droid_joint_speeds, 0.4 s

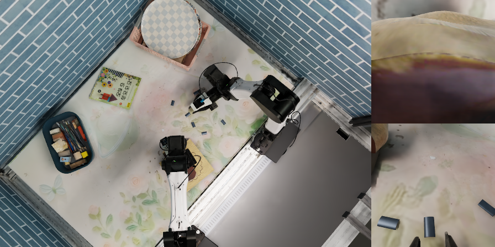R joints -4 105 38 3 -58 -62, 323 -187 37, 31 82 -48, 94 -32 5, 23. L joints -49 112 85 -66 2 -29, 230 31 78, -4 1 -100, -35 -94 1, 74. Camera 239 -26 1283, 6 -7 -100, -80 -60 0

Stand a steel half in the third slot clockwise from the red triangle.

[0.13, 0.24, 0.14, 0.03, 0.00, 0.01, 0.75, 0.01, -0.11, -0.03, 0.03, 0.01, -0.03, 0.64]
